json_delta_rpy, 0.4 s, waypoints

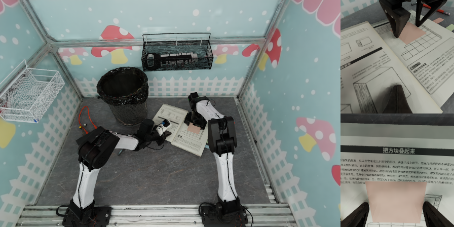R 468 -220 31, 11 -4 -99, -40 -91 0, 74. L 412 -61 34, 42 -77 -48, -88 -48 -1, 0. Camera -115 -62 882, 63 -1 -78, -1 -100 0

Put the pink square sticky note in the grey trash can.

{"right": {"position": {"x": 1.1, "y": 9.5, "z": 35.0}, "rotation": {"roll": 1.0, "pitch": -4.6, "yaw": 2.8}, "grip": 0.72}, "left": {"position": {"x": -1.9, "y": 1.9, "z": -6.5}, "rotation": {"roll": 0.9, "pitch": 1.4, "yaw": 0.3}}}
